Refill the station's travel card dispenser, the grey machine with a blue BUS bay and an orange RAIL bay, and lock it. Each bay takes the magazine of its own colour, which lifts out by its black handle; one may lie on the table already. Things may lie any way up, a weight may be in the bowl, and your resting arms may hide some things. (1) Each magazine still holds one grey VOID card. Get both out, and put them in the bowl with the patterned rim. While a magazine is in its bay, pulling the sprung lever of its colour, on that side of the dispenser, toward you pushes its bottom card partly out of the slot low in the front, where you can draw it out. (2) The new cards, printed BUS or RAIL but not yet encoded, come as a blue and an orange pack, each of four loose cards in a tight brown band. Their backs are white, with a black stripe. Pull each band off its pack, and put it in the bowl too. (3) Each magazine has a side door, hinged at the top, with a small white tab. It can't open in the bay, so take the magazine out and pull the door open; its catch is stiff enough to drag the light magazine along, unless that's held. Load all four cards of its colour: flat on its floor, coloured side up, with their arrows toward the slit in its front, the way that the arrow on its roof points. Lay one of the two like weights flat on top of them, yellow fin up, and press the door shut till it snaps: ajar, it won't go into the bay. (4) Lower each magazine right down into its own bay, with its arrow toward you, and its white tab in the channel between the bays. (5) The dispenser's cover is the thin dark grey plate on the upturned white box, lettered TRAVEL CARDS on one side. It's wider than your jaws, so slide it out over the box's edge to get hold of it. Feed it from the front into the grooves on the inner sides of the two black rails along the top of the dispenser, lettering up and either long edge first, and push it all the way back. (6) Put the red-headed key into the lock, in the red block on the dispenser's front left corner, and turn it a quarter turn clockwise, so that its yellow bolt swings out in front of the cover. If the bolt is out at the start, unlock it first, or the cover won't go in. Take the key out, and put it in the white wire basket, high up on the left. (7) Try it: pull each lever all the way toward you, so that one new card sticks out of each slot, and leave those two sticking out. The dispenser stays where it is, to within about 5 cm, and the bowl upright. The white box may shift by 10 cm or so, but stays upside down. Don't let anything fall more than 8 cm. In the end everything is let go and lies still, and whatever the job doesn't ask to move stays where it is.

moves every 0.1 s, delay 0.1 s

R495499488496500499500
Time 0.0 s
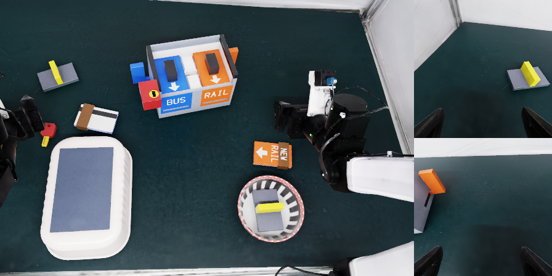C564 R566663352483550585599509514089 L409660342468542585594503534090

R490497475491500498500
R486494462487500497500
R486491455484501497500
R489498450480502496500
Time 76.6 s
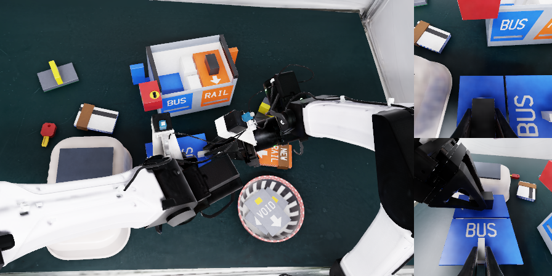C564 R514660318409537482480498598013 L493661314484573567597500523022

R512503502500500499507 L503499499
R523502505 L503499499
R526510507 L503499499
R525519510 L503499499
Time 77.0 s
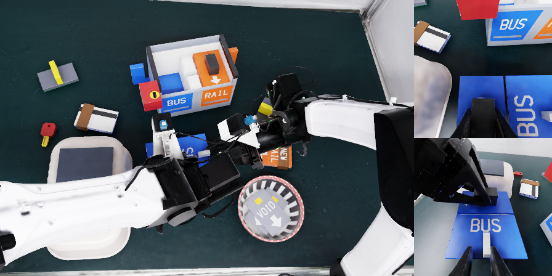C564 R518661319409539483480497598020 L493661314484573567597501523022

R514526505 L503499499
R506526503 L503499499
R502516504 L502499499
R502508506 L502499500
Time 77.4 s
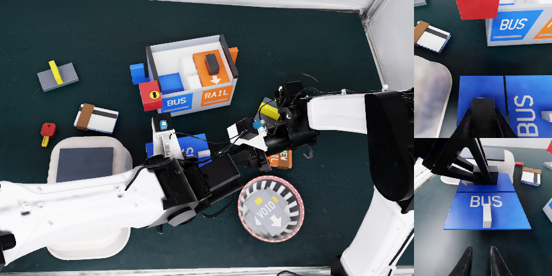C564 R521669318410539481479500598020 L493661314484573567597501523022

R494503504 L503499499
R486503501 L502499499
R482502500 L502499500
R479499501 L502499500
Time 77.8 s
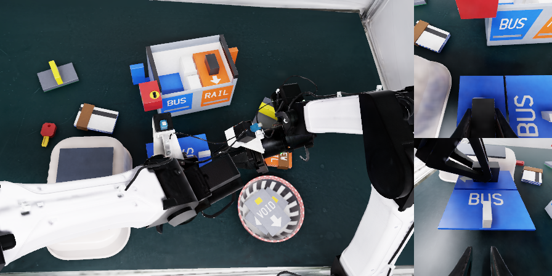C564 R519671317410539480478500597020 L493661314484573567597501523022

R486495508 L502499500
R493493511502502501500 L501498500
R498494511 L501498500
R500494509
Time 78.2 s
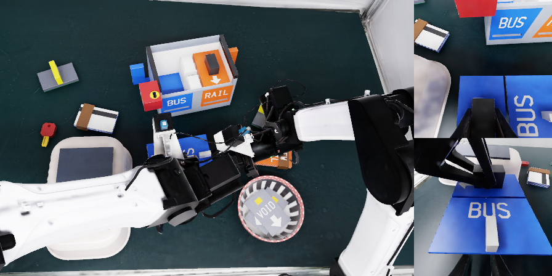C564 R515671316410539479478500598020 L494661314485573566597500522022

R498486509502501503500
R497479509501501505500 L500498501
R497479508501501505500 L500498501
R496477506501501505500 L500498501
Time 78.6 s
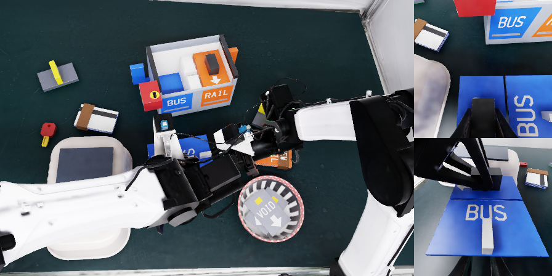C564 R515669317410538480478499598020 L494661314485574566598500522022

R496477504499501505500 L499498501
R495477503499500505500 L500498501
R495478501499500505500 L500498501
R495481501499500505500
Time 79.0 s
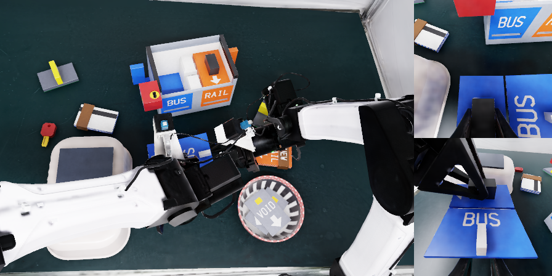C564 R515666318409538482480498598020 L494661314485574566598500522022

R494481501499499505500 L500498501
R494481501499499505500 L500498501
R494481501499499505500
R494480501499499505500
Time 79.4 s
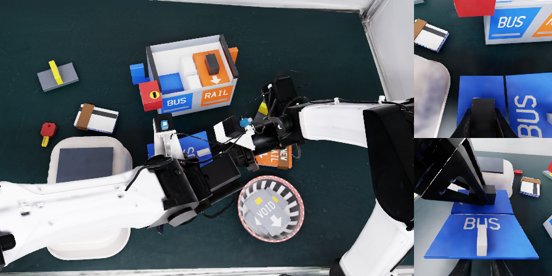C564 R514664317409537481479499598020 L494661314485574566598500522022

R495482502500500505500
R495485502500500505500
R496487503500499504500
R497489502500499504500
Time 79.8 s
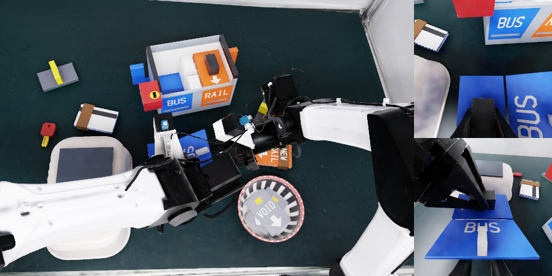C564 R513662317409537481480500598020 L494661314485574566598500522022

R497490502500499504500
R497490502501499504500
R497490503501499504500
R498492502501499503500
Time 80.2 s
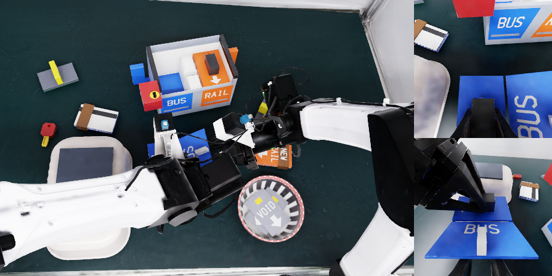C564 R513660317408535481479499598020 L494661314485574566598500522022

R499495501
hold
hold
hold
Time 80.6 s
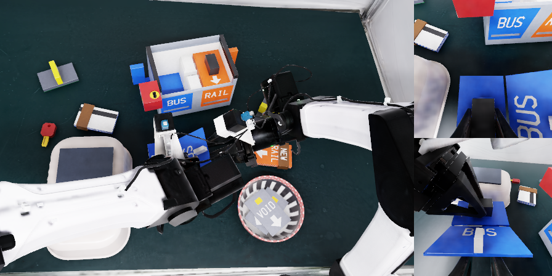C564 R512659318408533481479499598020 L494661314485574566598500522022

hold
L499499501501500500514
L499499501501500500512
L499499501501500500511
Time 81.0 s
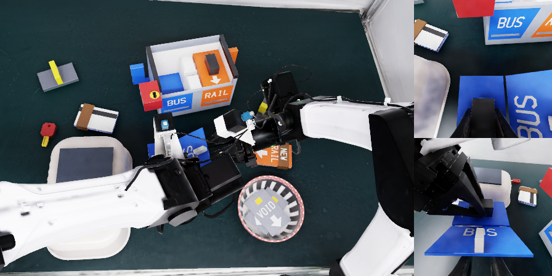C564 R513659318408533480479498598020 L494661314485573567598500522034

hold
hold
L499502499
L500493490
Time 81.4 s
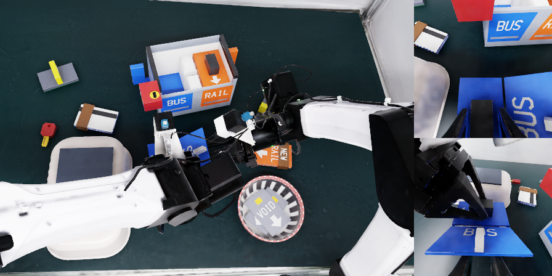C564 R513659318408533480479498598020 L494660314485573567598499522034

L501484482
R513501503 L496473482496498498540
R526501506500501499500 L490464486492494496540
R529491508495504495506 L475466501485489493524
R526485506490507490506 L464474510479486491500
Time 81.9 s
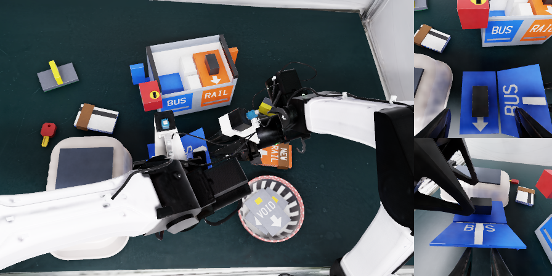C564 R518656321407534483481496598022 L495648311489575565597494523074

R511479497483509484500 L456486515474485490500
R502473495481511479500 L458493512472487489500
R495471496479514475500 L462498508470488486500
R491475497476517473500 L464501507468489484500
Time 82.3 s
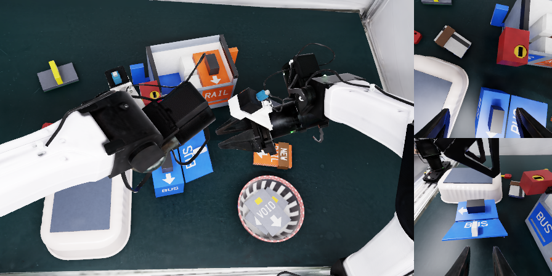C564 R519645321412545486489508599025 L479642321488587547589488544075

R490483497473520473500 L465505508468488482500
R490488497472522473500 L467508508468487481500
R490491497472523474500 L473516506469488481500
R489490497473523475500 L478524504469488482500
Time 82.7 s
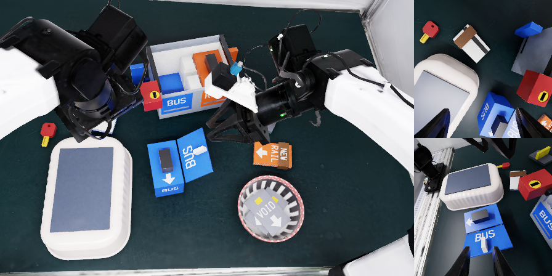C564 R513637319422561487507529595025 L463639329499597526576484564075

R488489496473523476500 L480530505470486481500
R487489496472524477500 L481531508471483480500
R488490496470524477500 L483532511474481480500
R489493496467524477500 L485533511477480481500
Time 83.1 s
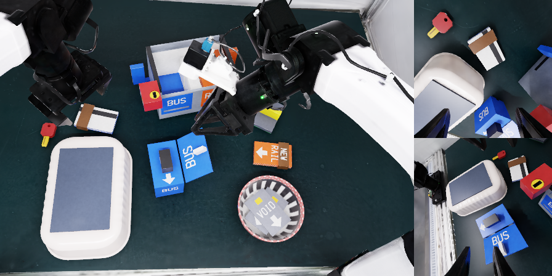C564 R506627317432572485529545585025 L452647335512599505559489580075

R495495496469521479500 L490533511480480481500
R500496496472519482500 L492533512482478482500
R505503496480513486500 L494536516484476481500
R506509497487509489500 L494540521486473481500
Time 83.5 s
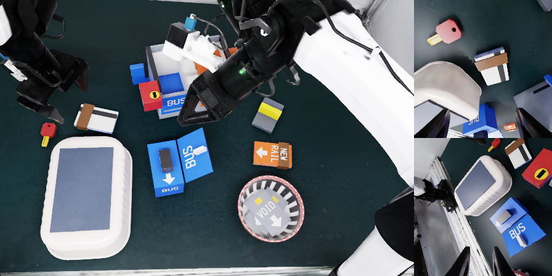C564 R503621316439576478548557566025 L444656340526597495540494591075

R505513499492505492500 L498537520489475483500
R503514502495503493500 L501533519491478485500
R501513504497502495500 L507521512494486488500
R500513506498502495500 L509514505494491490500
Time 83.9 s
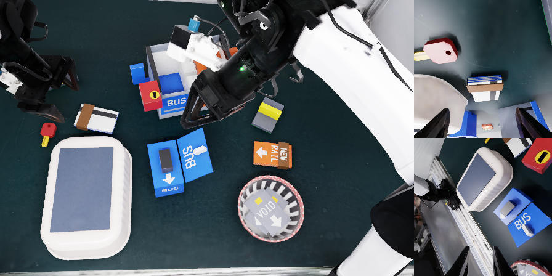C564 R504621314442577476553559561025 L440665346536593496520496598075

R499510506499501496500 L510510500494495492500
R499506505 L508509498494496493500
R500501503 L507510498494496494500
L506510498494496494500
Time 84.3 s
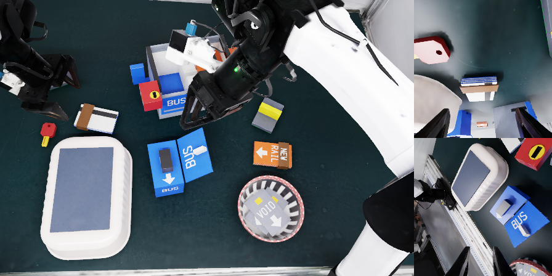C564 R504624315444579475556558559025 L441665347539592497518495598075

L505509498495497495500
L503504498497498497500
L502500499
L501498499
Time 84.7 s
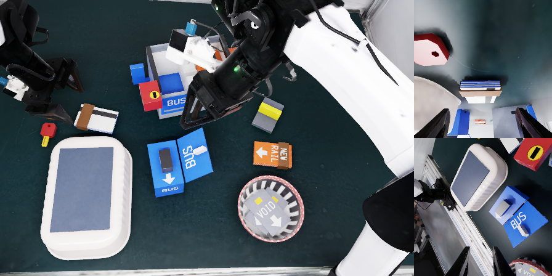C564 R504624316444579475556558560025 L443668347543590494515499599075

hold
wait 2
L504506498
L509513497500501501500
L508513497
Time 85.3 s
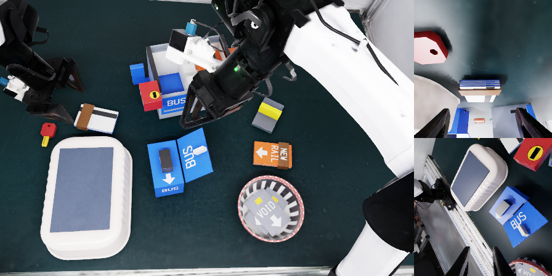C564 R504624316444579475556558560025 L443669347543590495514499599075

L509516495
L509516496
L509518495499502501500
L507515496
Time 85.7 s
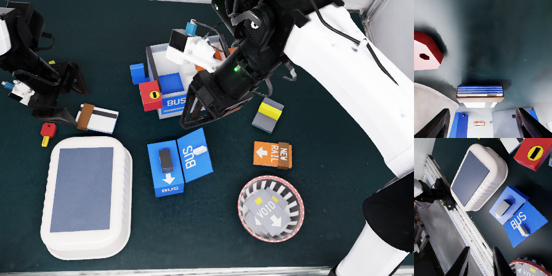C564 R504624316444579475556558560025 L445672346543590495514499599075

L506515497
L506517495
L506518494
L507518493
